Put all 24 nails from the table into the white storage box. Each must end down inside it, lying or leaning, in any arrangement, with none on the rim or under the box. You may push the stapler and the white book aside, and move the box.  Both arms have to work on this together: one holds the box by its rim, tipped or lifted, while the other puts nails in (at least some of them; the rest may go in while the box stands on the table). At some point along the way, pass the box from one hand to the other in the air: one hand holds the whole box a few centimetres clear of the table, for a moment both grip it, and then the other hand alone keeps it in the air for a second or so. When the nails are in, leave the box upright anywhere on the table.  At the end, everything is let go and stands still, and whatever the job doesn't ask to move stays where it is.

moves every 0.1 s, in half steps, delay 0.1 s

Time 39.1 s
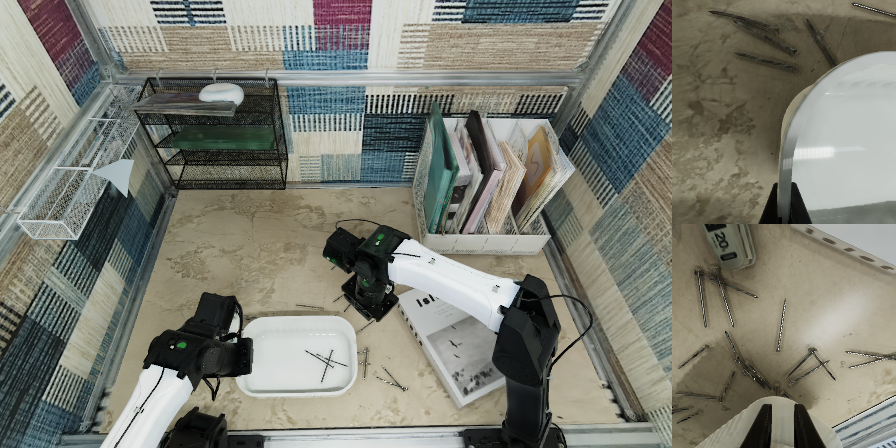C552 R519696339499600501569501428017 L454699317515595529599485500004

R499602528498516501500
R489570524504510505500
R486538518505506506500
R487522516502504506500
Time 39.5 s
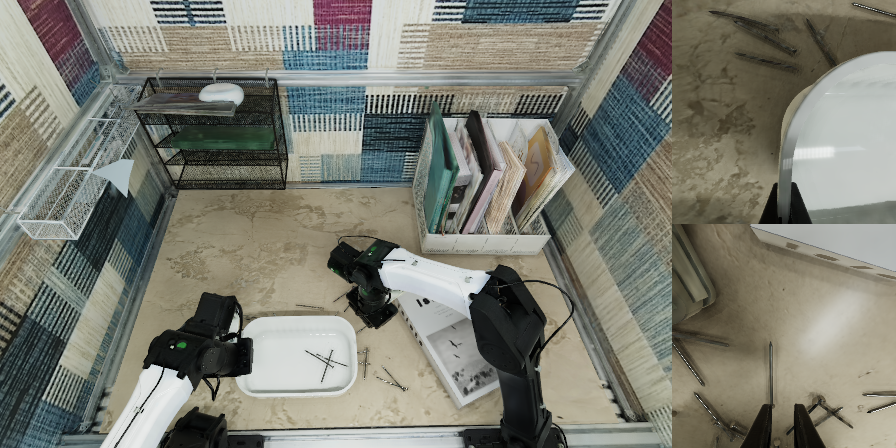C552 R522711342503600499562497422017 L454699317515595529599485500004

R491518512
R496516508
R499516506
R501516504
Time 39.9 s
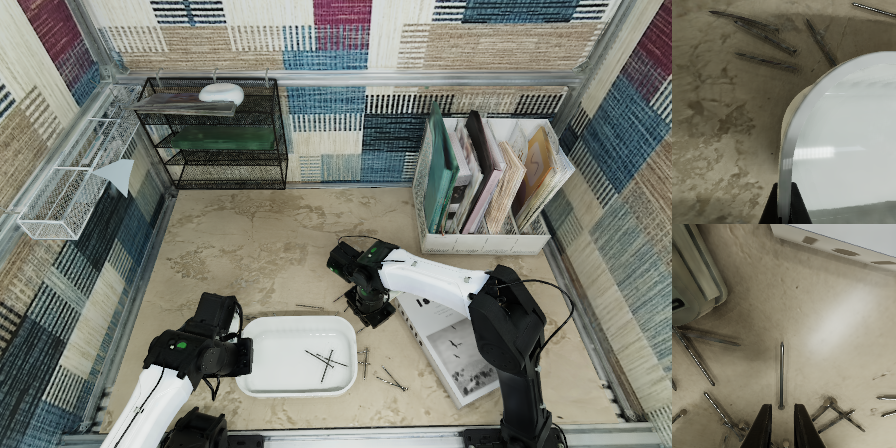C552 R520712343501600500562500422017 L454699317515595529599485500004

R500514503
R498510501
R498504501
hold
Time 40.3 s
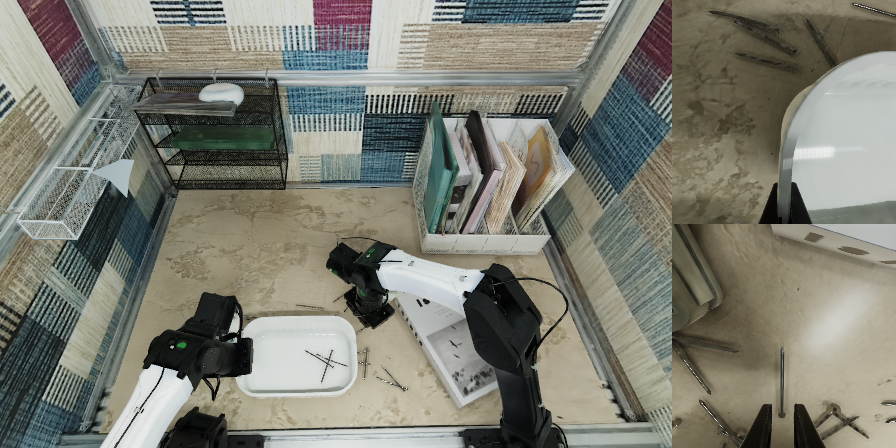C552 R520714343501600499562499421017 L454699317515595529599485500004

hold
hold
R498516501
R496534501
R497544500
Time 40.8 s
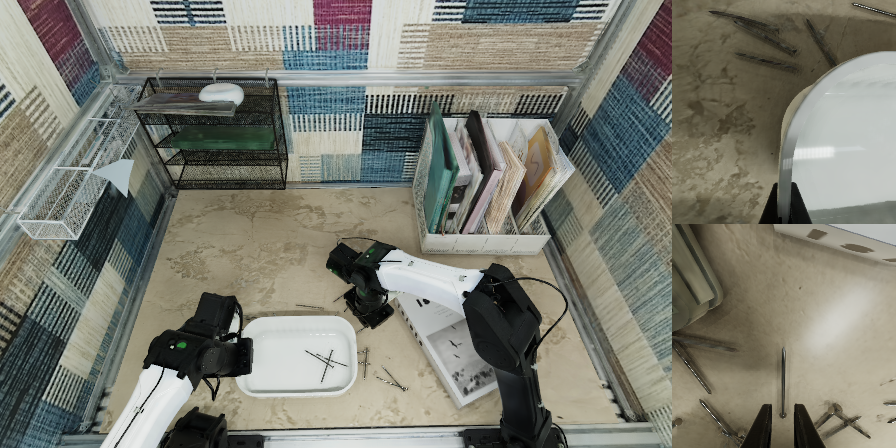C552 R520715343500600499562499421017 L454699317515595529599485500004

R500544497
R500534500
R497524502
R497520502
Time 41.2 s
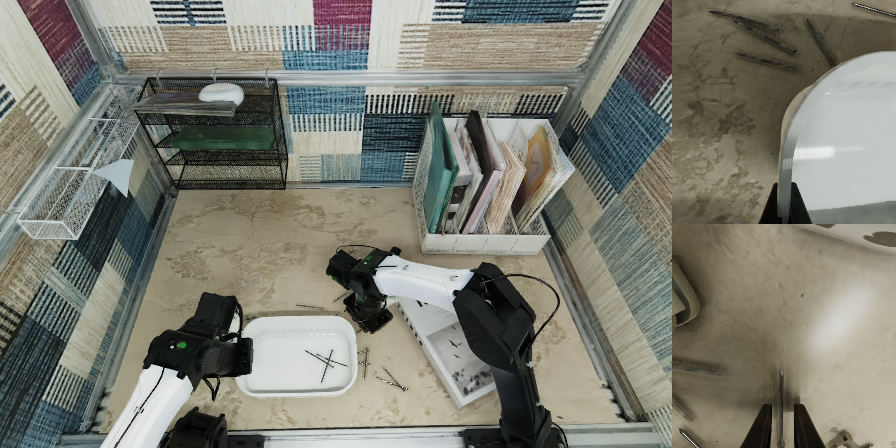C552 R520721343501600499562498421017 L454699317515595529599485500004

R500520500
R502518499502500499483
R505518496500500497483
R505520493498500497494
